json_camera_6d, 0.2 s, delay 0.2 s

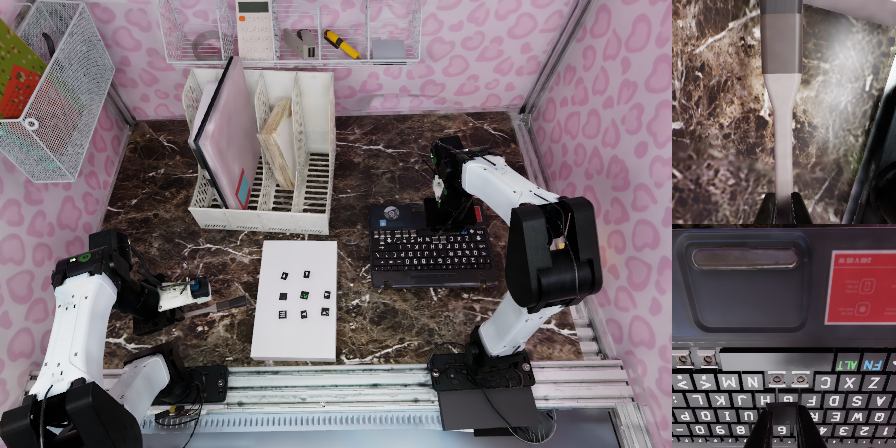R 235 15 909, 2 48 88, 100 -2 -1, 15. L -313 181 808, 28 43 85, 24 83 -50, 10. Camera 875, -2 -50 -87
{"right": {"position": [0.235, 0.015, 0.909], "rotation": [-0.017, -0.878, 0.479, 1.000, -0.023, -0.008], "gripper": 0.015}, "left": {"position": [-0.313, 0.181, 0.808], "rotation": [0.928, -0.348, -0.133, 0.240, 0.831, -0.501], "gripper": 0.010}}

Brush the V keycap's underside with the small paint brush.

{"right": {"position": [0.246, 0.025, 0.920], "rotation": [-0.015, -0.869, 0.495, 0.999, -0.034, -0.029], "gripper": 0.011}, "left": {"position": [-0.314, 0.181, 0.808], "rotation": [0.928, -0.348, -0.132, 0.241, 0.831, -0.501], "gripper": 0.000}}
